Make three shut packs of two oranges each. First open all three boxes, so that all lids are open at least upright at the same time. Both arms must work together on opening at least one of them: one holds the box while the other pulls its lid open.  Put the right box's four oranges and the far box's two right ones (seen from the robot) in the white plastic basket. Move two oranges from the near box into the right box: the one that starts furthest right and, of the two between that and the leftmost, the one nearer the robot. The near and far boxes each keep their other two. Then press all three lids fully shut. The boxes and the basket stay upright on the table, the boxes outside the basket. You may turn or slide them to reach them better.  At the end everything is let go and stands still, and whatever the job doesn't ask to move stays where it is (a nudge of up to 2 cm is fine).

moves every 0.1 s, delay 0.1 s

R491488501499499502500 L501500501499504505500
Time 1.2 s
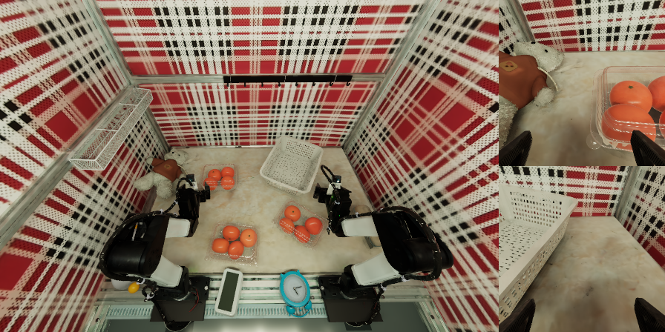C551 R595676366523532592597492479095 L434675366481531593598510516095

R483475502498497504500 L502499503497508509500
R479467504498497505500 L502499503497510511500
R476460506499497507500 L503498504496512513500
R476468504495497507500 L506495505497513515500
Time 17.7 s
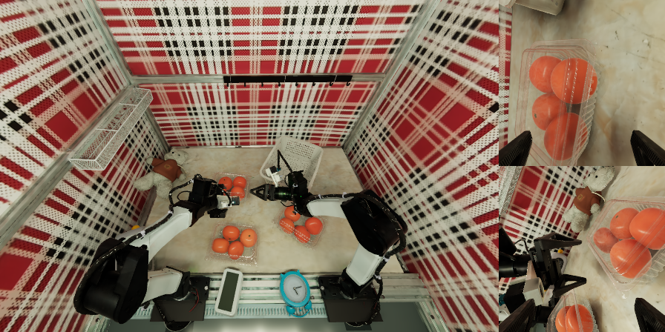C551 R504664350404521520529584547095 L473678347540574554506557418095

R510518506495505495500 L500496508504498500500
R507517503495504495500 L500496507503499500500
R504513501495502496500 L500497506
R503509499496501498500 L500499504
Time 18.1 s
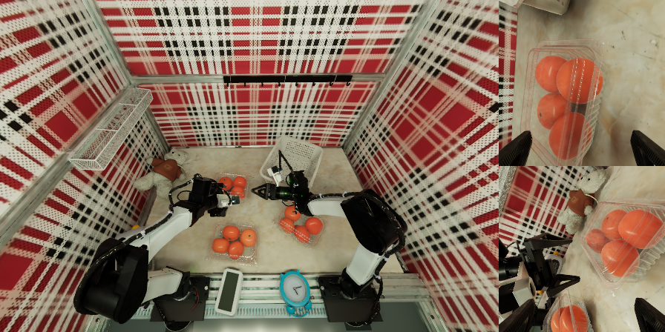C551 R506667352406524523532584544095 L473677349540572556507559419095

R502505499 L500499503
R501502499 L500500502
hold
hold
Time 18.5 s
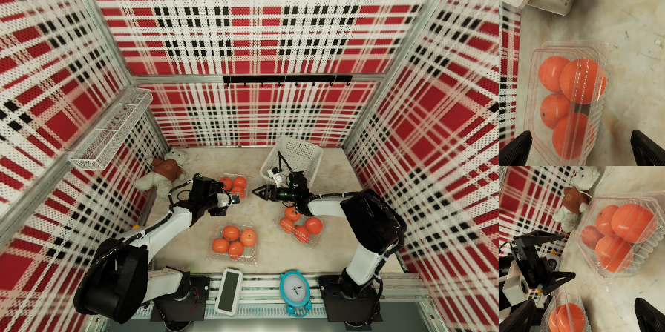C551 R507669352406527523534584541095 L473677349540572557508560420095

hold
hold
hold
hold
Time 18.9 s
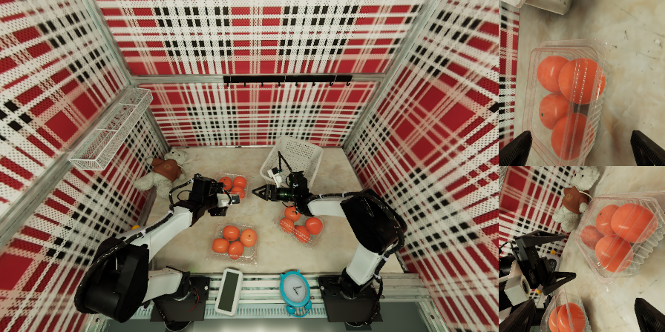C551 R507669352406527523534584541095 L473677349540572557508559420095

hold
hold
hold
hold
hold
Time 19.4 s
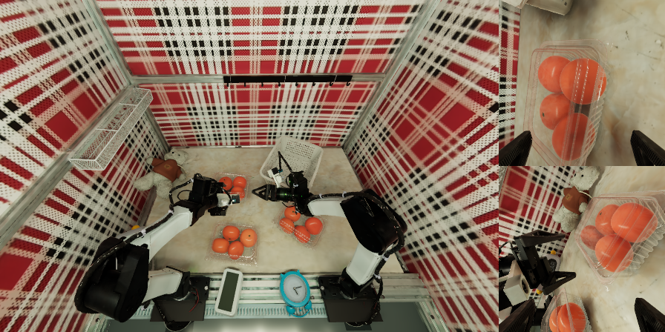C551 R507669352406527523534585541095 L473677350540572557508560420095

hold
hold
hold
hold
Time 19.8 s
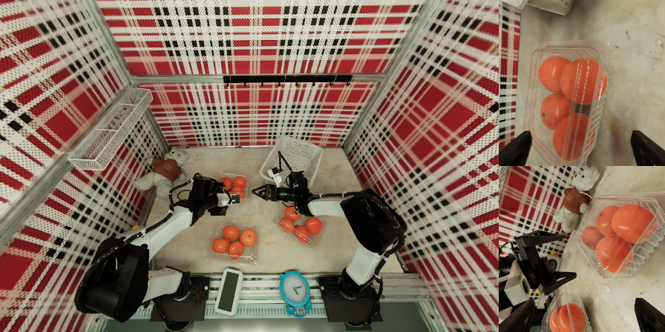C551 R507669352406526523534585541095 L473677350540572557508560420095

R499499500501500499500 L500492487502498502500
R498499500501501498500 L499484475504496503500
R497499500501501497500 L498476464506494504500
R498499501501501497500 L495484469504494503500
R497498501501501497500 L493490469502492504500
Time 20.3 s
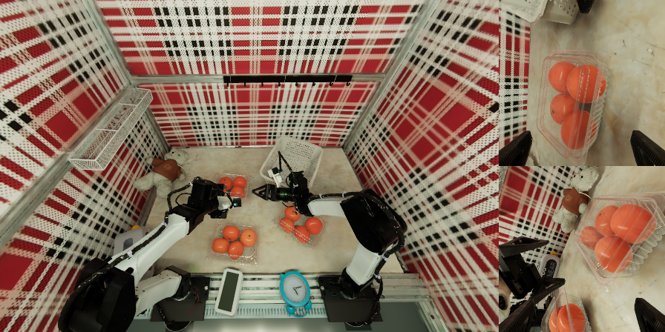C551 R507669352407527524535585540095 L475669344538568563507566425095

R495495501502501497500 L492495467500490506500
R494494501503501497500 L494491460501490507500
R494492502504501497500 L492493470501491505500
R494489503504501497500 L490493472501488506500
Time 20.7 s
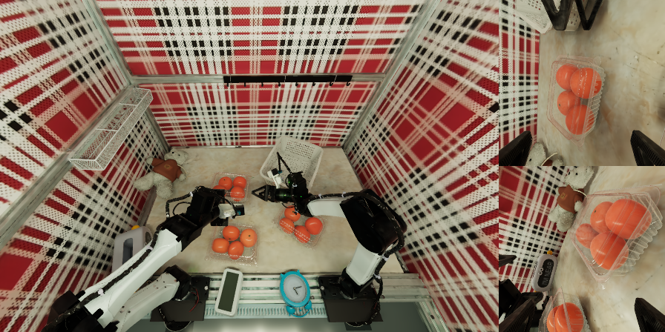C551 R507671351408530524537584538095 L477662334535565568507570429095

R494487504505501497500 L491493472501487507500
R493485504505501497500 L496484466503487508500
R494485503506501498500 L492481478505488505500
R494484503506501498500 L490477482506485504500
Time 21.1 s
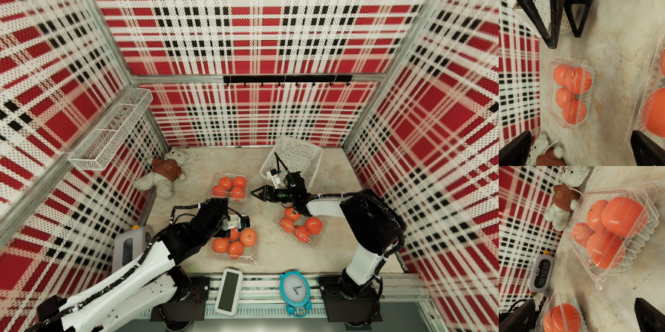C551 R506673352409533525540583538095 L480658323529566570505572430095

R494482503506501498500 L490479481505483506500
R494481503506501498500 L498474474506484507500
R494480504506500499500 L494479483505485505500
R494481504506500499500 L492481487505483506500
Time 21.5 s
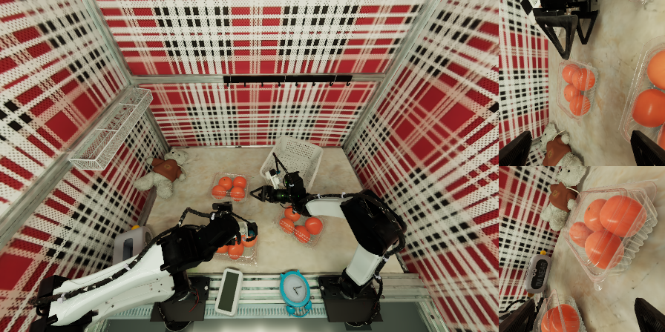C551 R505673351410535525543582537095 L485649315523563574506575434095

R494481504506501498500 L493481487504482508500
R493482502506501498500 L504471482504484507500
R493481502506501498500 L499477488504487505500
R494480503506501498500 L498480496500487507500
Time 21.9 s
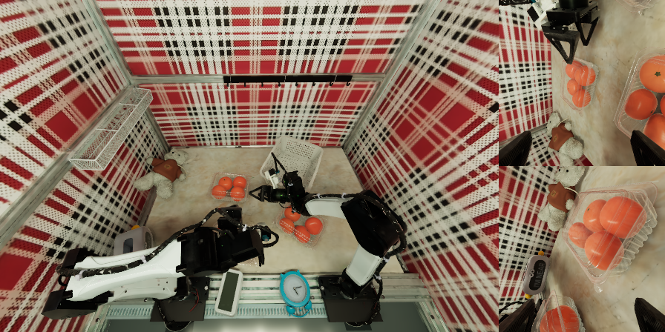C551 R505673352411537526545581537095 L491643309512564576507576435095

R494480504506501498500 L502479501496490510500
R494480504507501498500 L512476503495492510500
R493481503506501498500 L506490516493498508500
R493481503506501498500 L494503529491502507500
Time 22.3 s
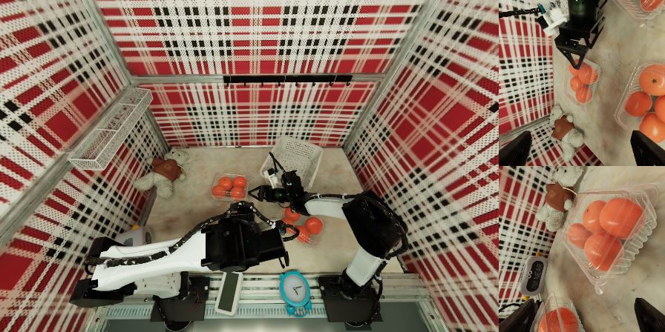C551 R504672352412539527547580537095 L498635309503567574509574433094

R493480503506501498500 L490509539489506506500
R493479503507501498500 L493511538489511503500
R493479503507501498500 L495513535488515501500
R493480503506501497500 L493516534488517500500
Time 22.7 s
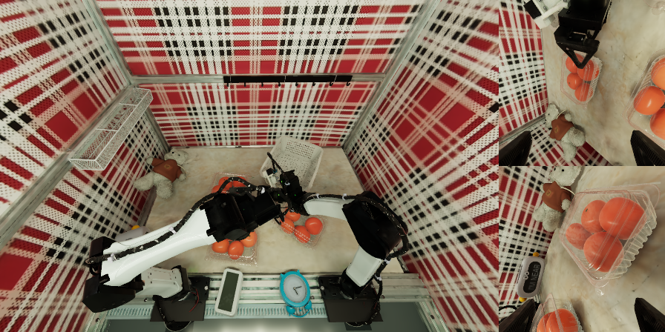C551 R503672352413541528550578537095 L494638322499576565506565424094

R495480503506500498500 L496513522491515499500
R495480503506500498500 L494514519492515499500
R495480503506501498500 L492515520491516499500
R494480503506501498500 L486518527490515499500
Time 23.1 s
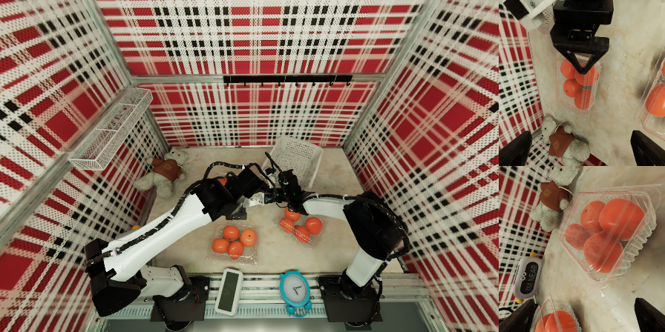C551 R502672352415543529552577538095 L490642331505583556499556417094

R494479502506500499500 L488515521492512499500
R494479503506500499500 L491519519491514499500
R494479503506501498500 L490522520490515499500
R493479503506501498500 L484524525489514499500
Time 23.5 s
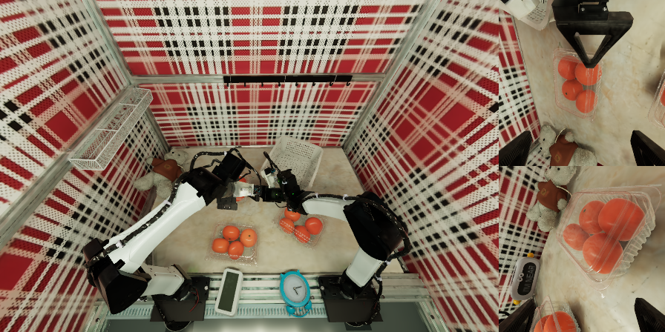C551 R501672352416545530554575537095 L483647341511588546492547412094

R494479502506500499500 L488518520493511499500
R495479502506501499500 L491514519493512498500
R495479503506501498500 L489511520494513497500
R494478502507501498500 L483514526492513497500
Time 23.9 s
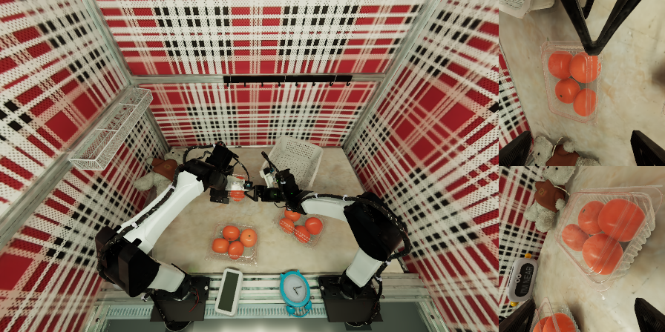C551 R501672352417547531556574537095 L477653348513591538487540409094

R494478503507500499500 L484514518493510499500
R494478502506500499500 L485516515492511499500
R494479503506501498500 L484516514491512499500
R493478503506501498500 L480518519490512498500
